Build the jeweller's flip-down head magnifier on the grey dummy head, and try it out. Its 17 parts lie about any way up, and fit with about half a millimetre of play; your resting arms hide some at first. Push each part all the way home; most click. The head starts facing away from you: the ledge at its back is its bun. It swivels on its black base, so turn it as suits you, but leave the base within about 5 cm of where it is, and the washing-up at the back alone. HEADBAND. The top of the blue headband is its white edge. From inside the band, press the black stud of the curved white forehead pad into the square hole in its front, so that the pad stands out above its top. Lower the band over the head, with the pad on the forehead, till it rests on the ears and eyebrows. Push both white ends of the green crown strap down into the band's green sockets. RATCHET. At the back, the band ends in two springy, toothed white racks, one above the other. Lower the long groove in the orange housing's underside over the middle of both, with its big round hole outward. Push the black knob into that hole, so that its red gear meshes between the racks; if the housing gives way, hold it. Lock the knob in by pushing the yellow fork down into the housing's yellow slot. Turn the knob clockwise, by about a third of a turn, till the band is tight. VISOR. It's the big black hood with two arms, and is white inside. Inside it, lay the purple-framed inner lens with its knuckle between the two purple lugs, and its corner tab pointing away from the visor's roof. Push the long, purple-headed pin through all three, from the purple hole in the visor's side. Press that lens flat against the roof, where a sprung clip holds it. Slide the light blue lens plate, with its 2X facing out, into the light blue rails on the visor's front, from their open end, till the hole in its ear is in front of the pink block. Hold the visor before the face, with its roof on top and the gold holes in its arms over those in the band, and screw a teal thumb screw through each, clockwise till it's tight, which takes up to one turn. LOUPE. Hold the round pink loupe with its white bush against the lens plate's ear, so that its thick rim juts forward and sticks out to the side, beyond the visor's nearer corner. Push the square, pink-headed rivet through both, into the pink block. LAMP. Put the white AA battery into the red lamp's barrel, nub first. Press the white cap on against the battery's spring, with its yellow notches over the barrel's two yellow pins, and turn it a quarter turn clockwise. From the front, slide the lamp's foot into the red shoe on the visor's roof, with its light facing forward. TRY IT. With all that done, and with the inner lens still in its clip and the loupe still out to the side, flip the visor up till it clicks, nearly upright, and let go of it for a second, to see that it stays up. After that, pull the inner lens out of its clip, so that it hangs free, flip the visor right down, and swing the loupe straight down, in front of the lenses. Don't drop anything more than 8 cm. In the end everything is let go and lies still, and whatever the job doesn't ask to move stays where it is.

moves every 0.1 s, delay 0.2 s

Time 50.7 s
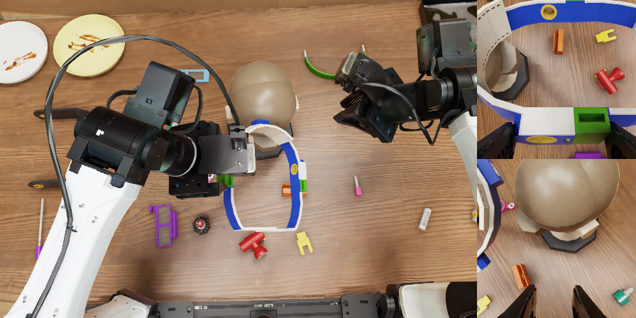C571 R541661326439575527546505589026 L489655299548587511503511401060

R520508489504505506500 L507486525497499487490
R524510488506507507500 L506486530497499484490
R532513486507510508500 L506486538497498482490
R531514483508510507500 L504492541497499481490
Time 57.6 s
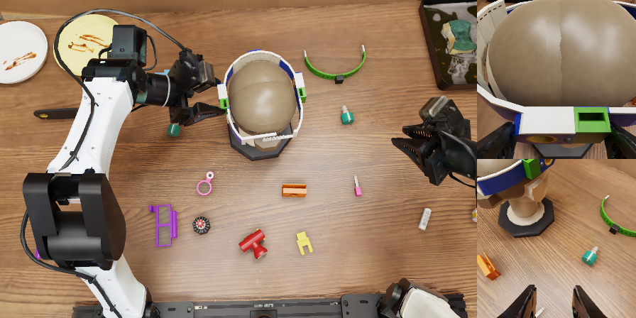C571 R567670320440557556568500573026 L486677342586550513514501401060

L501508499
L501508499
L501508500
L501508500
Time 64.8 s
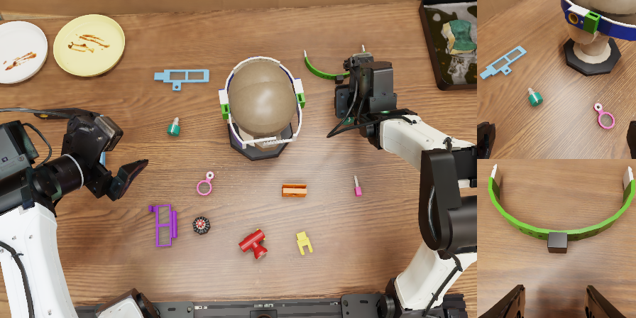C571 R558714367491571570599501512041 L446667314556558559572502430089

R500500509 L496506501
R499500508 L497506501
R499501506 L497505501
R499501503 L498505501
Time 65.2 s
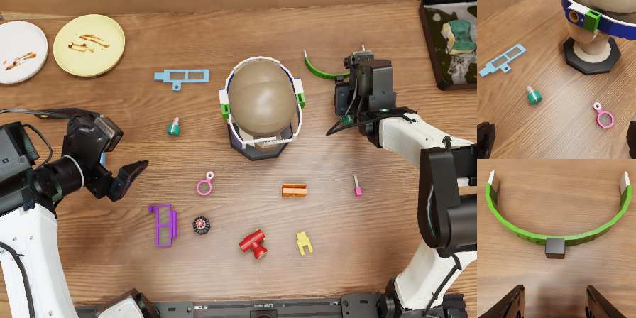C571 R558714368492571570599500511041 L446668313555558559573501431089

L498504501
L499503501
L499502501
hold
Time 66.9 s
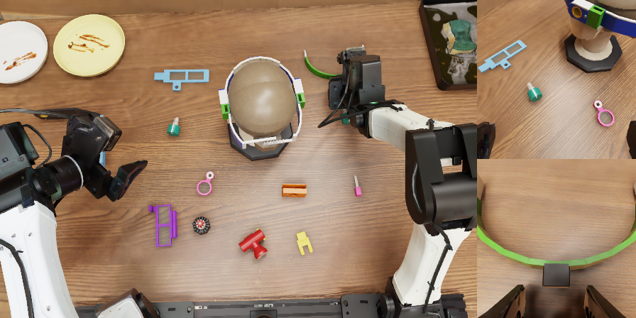C571 R557721375494571570600500509041 L445669314555559559573499432089

R500502505
R500500503
R500498503
R500497503
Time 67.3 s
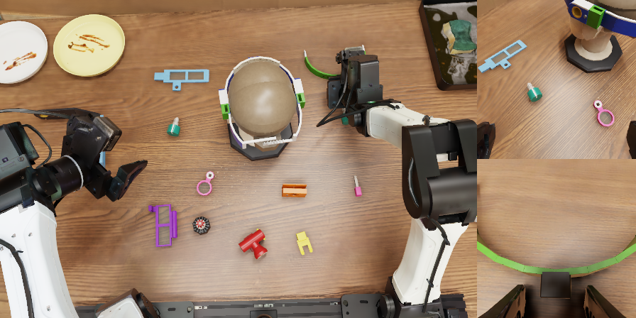C571 R557722376494571571600499509041 L445669314555559559573499432089

R500498503
hold
hold
hold
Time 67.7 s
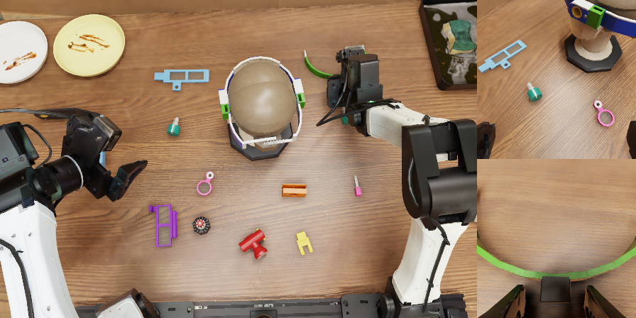C571 R557722377494570571600499509041 L445669314555559559573499432089

hold
hold
R500500500500500500460
R500500500500500500460
R500500500500500500484
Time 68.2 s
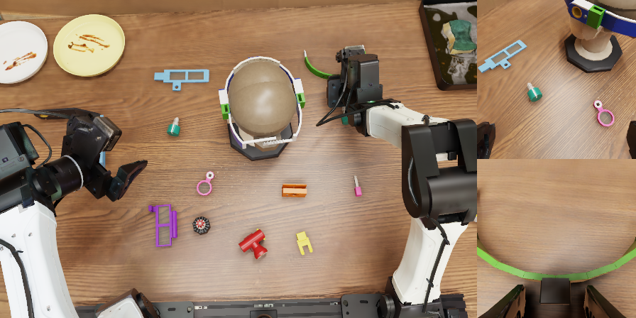C571 R557722377494570572600499509029 L445669314555559559573499432089

R500500500500500500484
R500500500500500500484
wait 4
R504480499499498499490
R507461498497496497490
R517452494494490495490
R524446493495484493490
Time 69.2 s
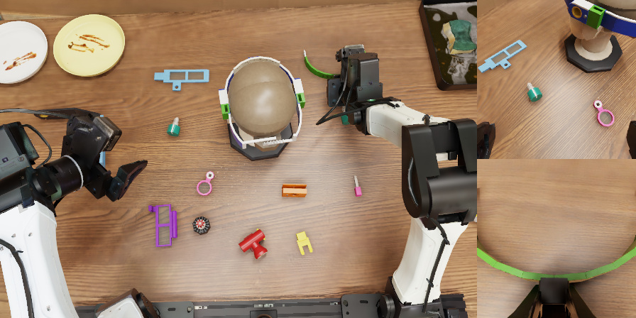C571 R557721377495572569600498509018 L445669314555559559573499432089

R531445493497481494490
R530446489498478495490
R525452483498474497490
R523456479498472498490
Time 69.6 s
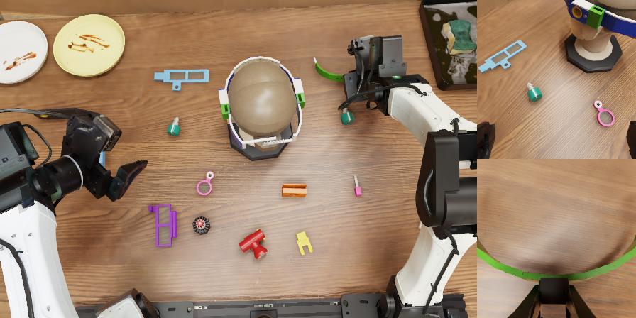C571 R566713372493583556597493522018 L445669314555559559573499432089

R521462476499471500490
R520465474501471502490
R518470472503470505490
R517473471505470507490
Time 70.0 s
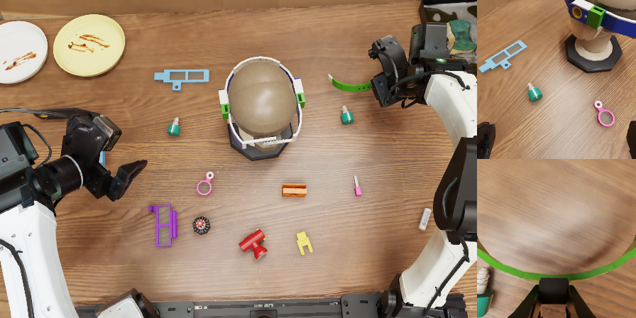C571 R576707363483589542589495545018 L445669314555559559573499432089

R515480470508470510490
R514485471511471511490
R511494471513472513490
R507505468513474514490
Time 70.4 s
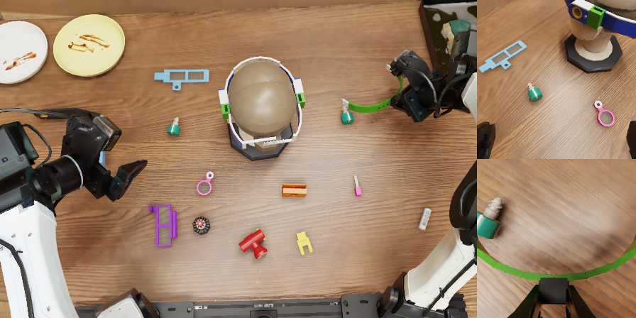C571 R584706353468589532575503566018 L445669314555559559573499432089

R499508473510480513490
R495518473509483514490
R494524473509485514490
R495527473508487514490
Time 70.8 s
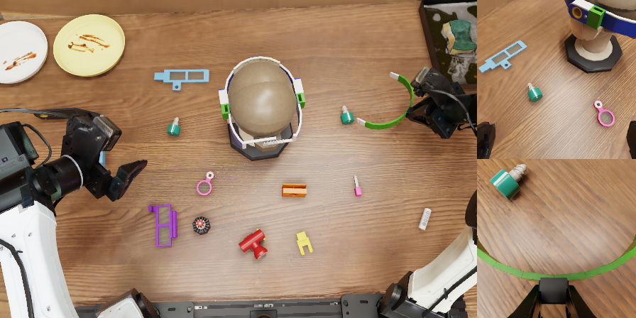C571 R590706347455583533561501579018 L445669314555559559573499432089

R496520478507491512490
R494515485507494510490
R492512490505496508490
R492513490502498508490
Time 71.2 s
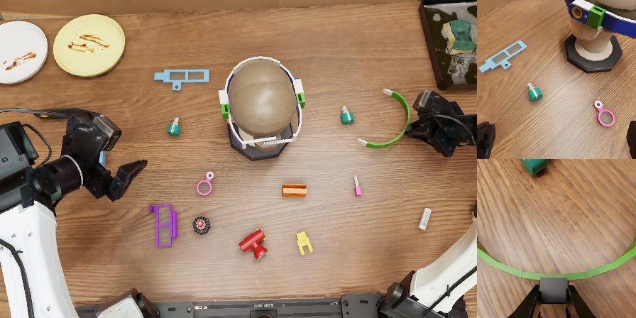C571 R591714340444576532549500587018 L445669314555559559573499432089

R492511489500500508490
R493510490500501508490
R493508491500501507490
R493509491499501507490
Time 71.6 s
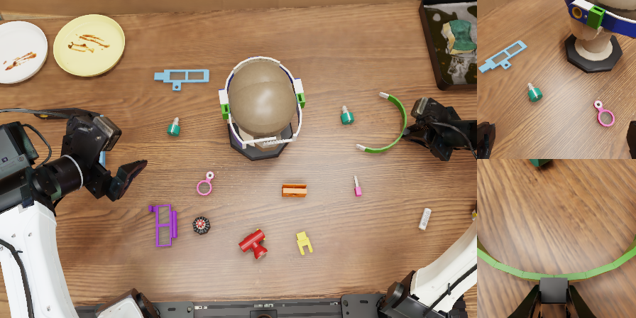C571 R591718340441574533546497589018 L445669314555559559573499432089

R493510490498502507490
R493511490498502507490
R493508490498502507490
R494508489497502506490
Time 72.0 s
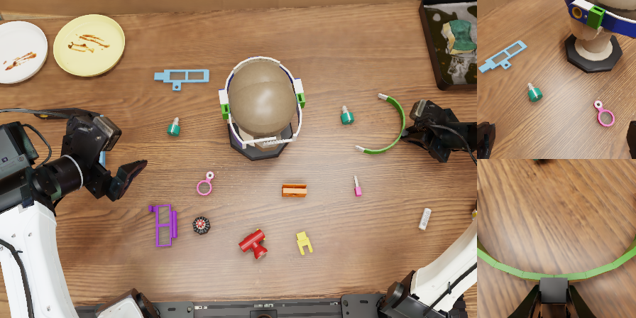C571 R591720340441574533545496589018 L445669314555559559573499432089

R495507489497502506490
R495507488497502505490
R495507489497502505490
R495507489497502505490
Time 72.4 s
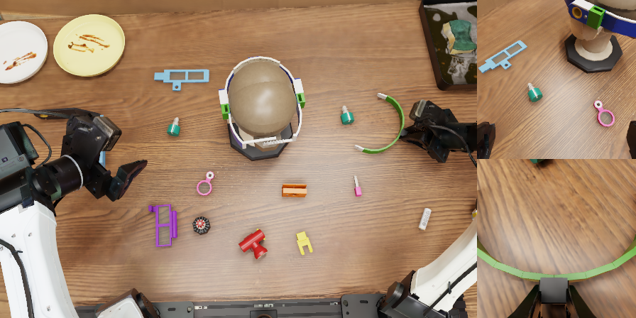C571 R590720340440572534546496589018 L445669314555559559573499432089

R497506490497501504490
R498504493498501502490
R499503496
R499502497
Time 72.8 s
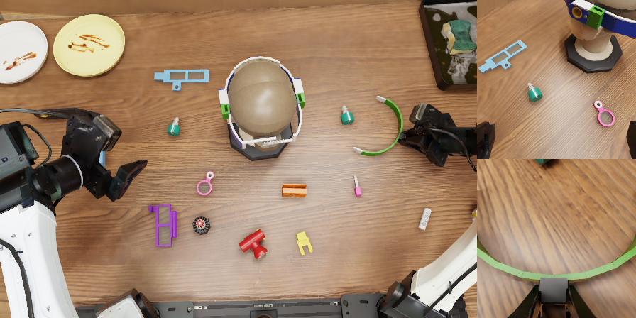C571 R589722338438570534547499588018 L445669314555559559573499432089

R500502498
R500502498
R500501498
R500501498
hold
R500501499499500499525
R500501499499500499525
R500500500499500499518
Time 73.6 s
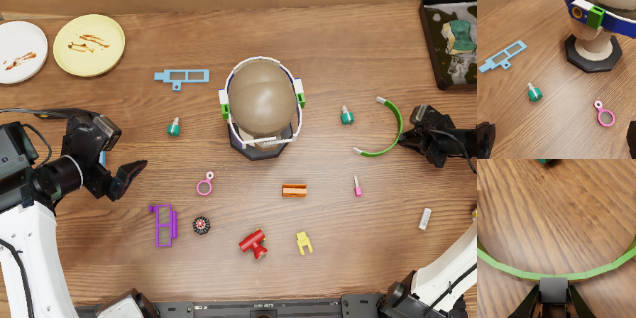C571 R589722338437570534547500588020 L445669314555559559573499432089

hold
R501499501
R502499501
R502499501
R501499501
hold
R501499501
R501499501
R501499501
R501499501
R501499501
R501498502
R501499501
R501499501
R501498502
R501499501
R501498501
R501499501
R501499501
R501499501
R501499501
R501499501
R501499501
R501499501
R501499501
R501499501
R501499501
hold
R511485495499501500500
R521471489498502501500
R519472495496507502500
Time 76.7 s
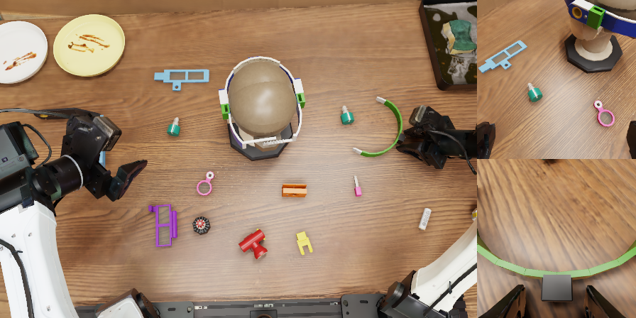C571 R589722337438571532548502588041 L445669314555559559573499432089

R514476506496512502500
R503482509492516505500
R497485508488519507500
R496485508487521508500
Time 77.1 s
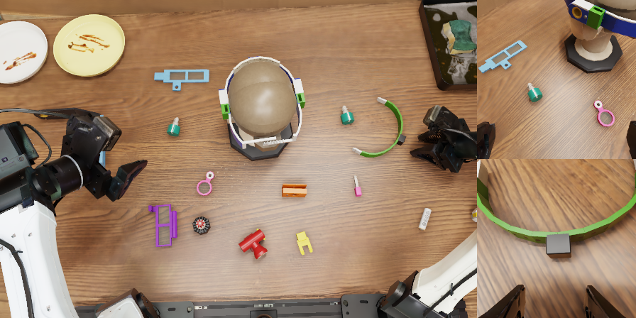C571 R596719332441575529554511583041 L445669314555559559573499432089

R495483509487522508500
R495483509487522508500
R495483510487522508500
R495483510487523508500
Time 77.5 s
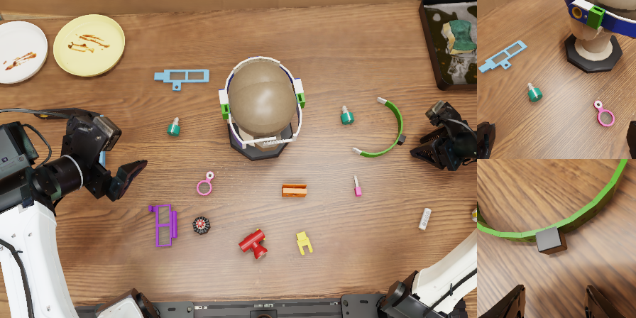C571 R596720332444578526568527568041 L445669314555559559573499432089

R495483510487523507500
R494483510487524507500
R494483510488524507500
R494484510488524507500
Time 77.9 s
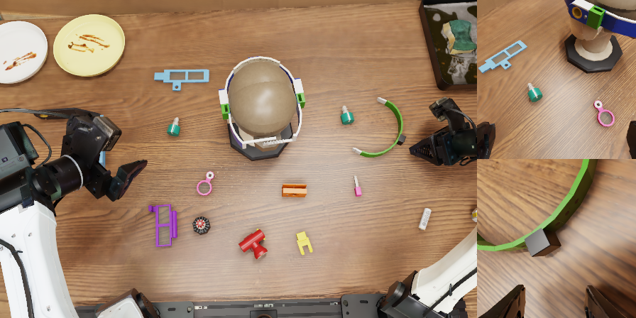C571 R596719332446581524579538549041 L445669314555559559573499432089

R495484509488524507500
R495484510488524506500
R495484510489524506500
R494483510490525505500
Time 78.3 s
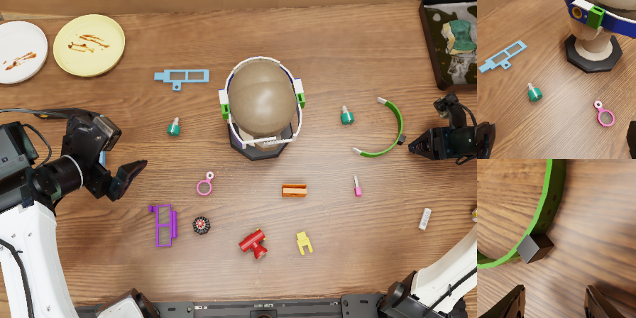C571 R596719332450584521586547519041 L445669314555559559573499432089

R494483510490525505500
R494484509490525506500
R493486509489525506500
R494487509490525506500
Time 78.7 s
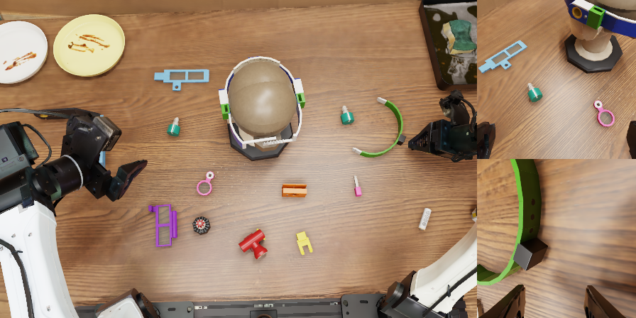C571 R596719332453586520587549494041 L445669314555559559573499432089

R494486510490525505500
R494485510491526505500
R494484510491526504500
R494483510491526504500
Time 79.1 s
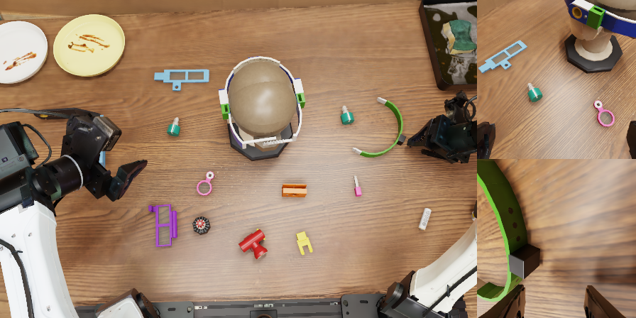C571 R596719331456588517580547463041 L445669314555559559573499432089

R494484510491526504500
R495484510492527504500
R495484510492527504500
R495484510493527504500
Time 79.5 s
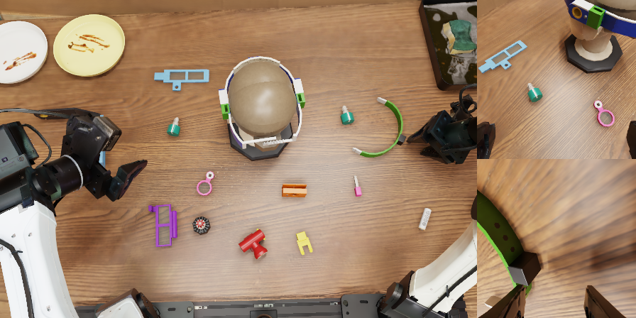C571 R595719331460591515568540438041 L445669314555559559573499432089

R495484510493527503500
R494484510493527503500
R494484510493527503500
R495484510494527503500
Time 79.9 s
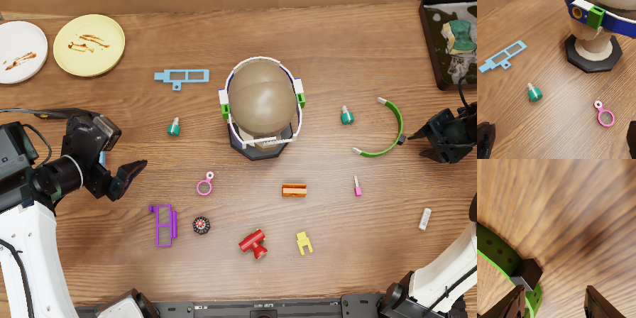C571 R595718331464592513548531418041 L445669314555559559573499432089

R496484510494527503500
R495483510494528503500
R495484510494528502500
R495484510495528502500
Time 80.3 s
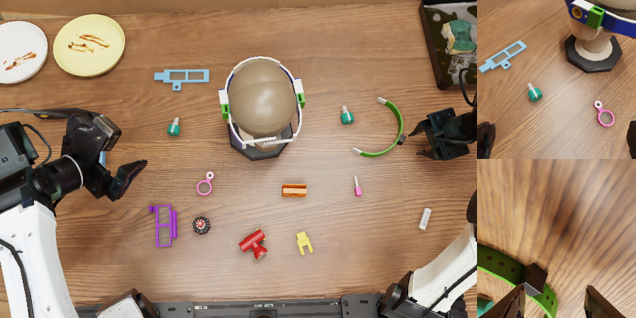C571 R595717332467594512528522407041 L445669314555559559573499432089

R495484509495528502500
R495483509496528502500
R495484510496528502500
R495484510496528502500
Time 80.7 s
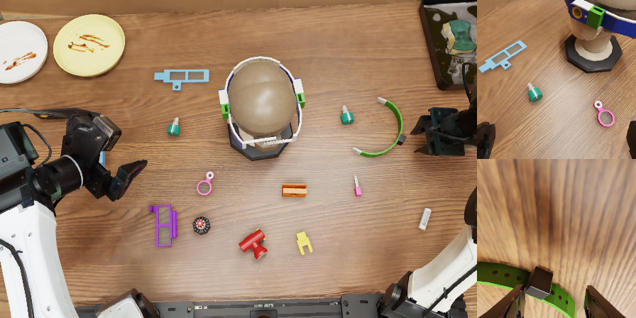C571 R594717332471595511502512401041 L445669314555559559573499432089

R496484509496528502500
R496484509496529502500
R495484509497529502500
R495485509499521502500
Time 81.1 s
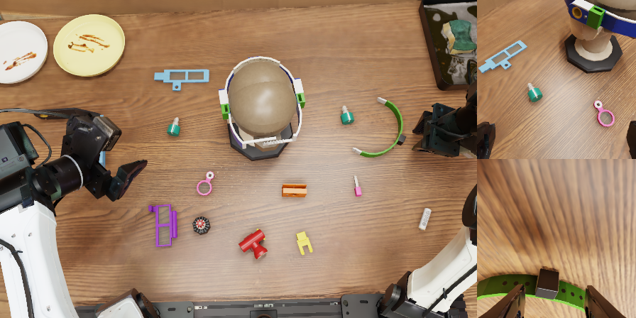C571 R594716333475596510476504403041 L445669314555559559573499432089

R495486508501513502500
R495487508503506502500
R495487507504503502500
R494487507504501502500
